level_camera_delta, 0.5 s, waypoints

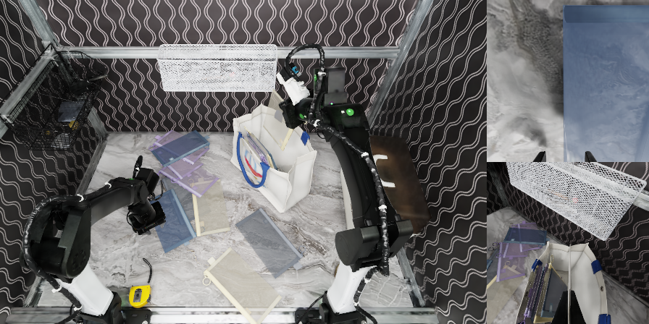R 113 493 602, -46 48 74, 80 -13 58, 2. L -297 860 409, 5 100 1, 86 -5 51, 40. Camera 885, 0 78 63, 100 0 0

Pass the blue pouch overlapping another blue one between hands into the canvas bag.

R485572520490502488498 L498524498501500503495
